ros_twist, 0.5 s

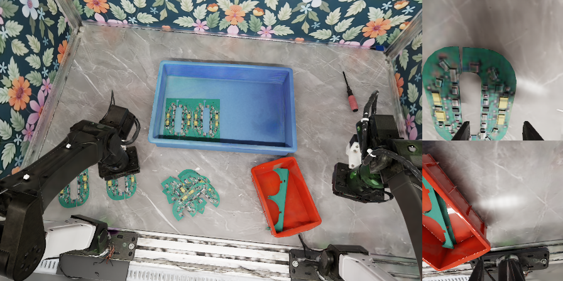R 170 -293 153, -1 0 -100, -16 -99 0, 17. L 195 266 35, -2 -1 -100, 35 -94 0, 47. Camera -10 16 824, 38 2 -92, 10 -99 2

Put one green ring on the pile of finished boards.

right_twist: {linear: {x: 0.000, y: 0.000, z: 0.000}, angular: {x: 0.00, y: 0.00, z: 0.00}}
right_gripper: {position: 0.018}
left_twist: {linear: {x: 0.000, y: -0.001, z: -0.024}, angular: {x: -0.01, y: -0.01, z: 0.02}}
left_gripper: {position: 0.048}
